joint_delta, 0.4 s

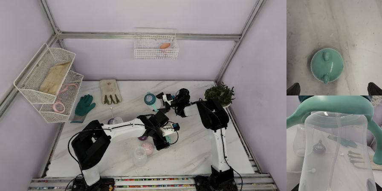R joints 15 133 73 62 -79 -18, 419 -15 125, -8 100 -1, 95 8 31, 78. L joints -56 100 68 -30 12 20, 207 -58 86, 8 -49 -87, -98 -20 2, 88. Camera -143 82 870, 65 -3 -76, -2 -100 2

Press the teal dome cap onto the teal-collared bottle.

R500500500500500500460 L508498483504483495499
